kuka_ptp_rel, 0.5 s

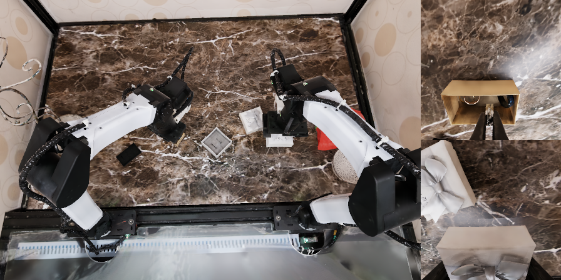R joints 17 88 61 -63 0 18, 246 -232 92, -1 0 -100, -3 -100 0, 76. L joints -38 109 71 -53 0 -3, 268 102 41, 1 0 -100, -56 -83 0, 8. Camera 4 -27 811, 30 0 -95, -3 -100 -1

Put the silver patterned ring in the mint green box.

R: GRIP(73.1)
L: PTP_REL {A1 -0.05, A2 -0.43, A3 -0.65, A4 0.65, A5 -0.32, A6 0.15}
L: GRIP(22.6)
